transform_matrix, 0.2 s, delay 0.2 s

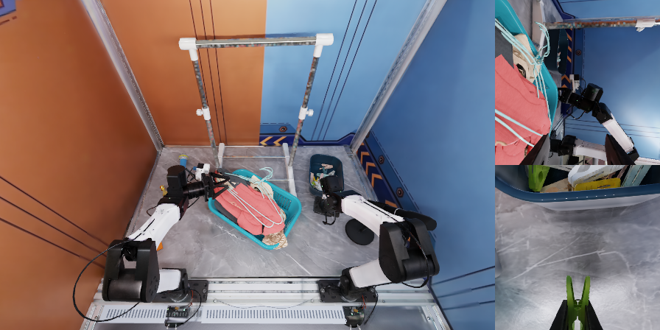R 308 -272 51, 34 -5 -94, -28 -96 -5, 15. L 326 143 232, 36 -92 -16, 4 -16 99, 52. Camera -127 57 878, 64 0 -76, 0 -100 0
right matrix: 0.897 -0.279 0.343 0.308 -0.278 -0.959 -0.053 -0.272 0.344 -0.048 -0.938 0.051; gripper: 0.015
left matrix: 0.930 0.043 0.365 0.326 0.367 -0.156 -0.917 0.143 0.018 0.987 -0.160 0.232; gripper: 0.052

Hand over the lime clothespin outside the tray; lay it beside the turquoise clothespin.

right matrix: 0.797 -0.177 0.578 0.306 -0.488 -0.752 0.443 -0.185 0.356 -0.635 -0.686 0.170; gripper: 0.000
left matrix: 0.967 0.014 0.255 0.327 0.255 -0.005 -0.967 0.081 -0.012 1.000 -0.008 0.235
